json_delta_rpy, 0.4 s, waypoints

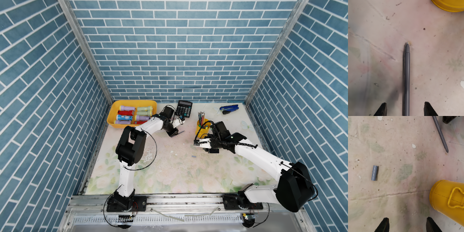R 279 -127 121, 37 36 -86, 92 -2 39, 40. L 420 44 55, 25 -42 -87, -87 -50 -1, 40. Camera -126 64 883, 64 -1 -77, -2 -100 0

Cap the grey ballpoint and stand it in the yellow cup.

{"right": {"position": {"x": -19.8, "y": 33.2, "z": -69.0}, "rotation": {"roll": 26.4, "pitch": 18.7, "yaw": 0.1}, "grip": 0.44}, "left": {"position": {"x": 3.2, "y": -7.0, "z": -8.7}, "rotation": {"roll": -0.6, "pitch": -0.8, "yaw": -0.9}}}
